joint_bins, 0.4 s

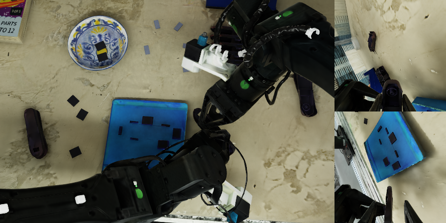R joints 31 107 78 -61 -40 -16, 237 -40 101, -34 56 -76, 59 -49 -64, 39. L joints -71 90 44 3 -24 82, 195 -53 94, 59 -51 -63, -34 56 -76, 26. Camera 3 2 860, 31 4 -95, 1 -100 -4

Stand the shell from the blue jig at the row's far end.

129 127 126 131 129 131 0 128 128 128 127 129 128 0
